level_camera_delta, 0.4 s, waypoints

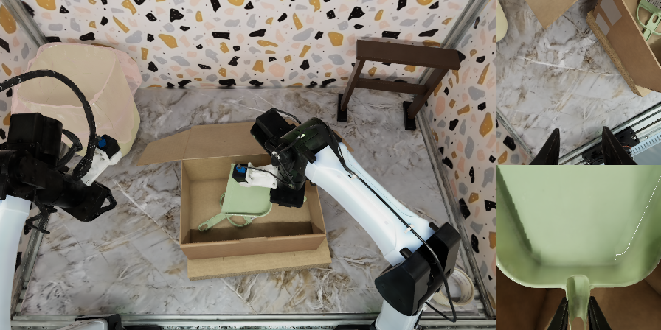R 79 672 296, -4 100 6, 18 -5 98, 18. L -294 598 253, 17 95 24, 86 -2 -50, 36. Camera 850, 0 87 48, 100 0 0

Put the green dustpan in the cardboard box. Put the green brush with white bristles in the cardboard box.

R504575495493499495482 L498486502507500498501
